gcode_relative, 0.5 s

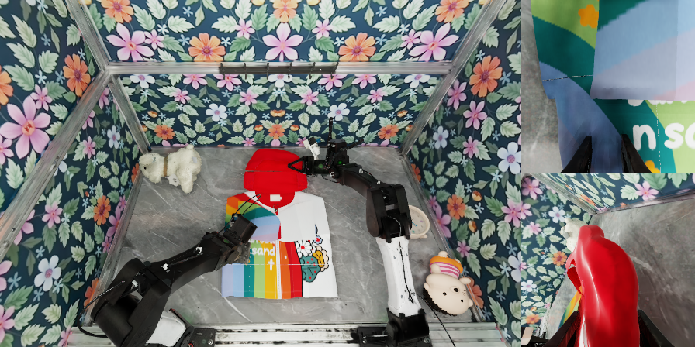R 571 -55 83, 26 92 -30, 45 -39 -80, 54. L 252 153 34, 37 -5 -93, -11 -99 1, 27. Camera -94 77 902, 61 -1 -79, -1 -100 0

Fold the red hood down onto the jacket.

T1 G91 G1 X-28.7 Y4.1 Z16.5 A-2.9 B-17.6 C10.1 S54.7
T2 G91 G1 X-0.2 Y0.1 Z0.9 A0.1 B0.3 C0.0 S0.0
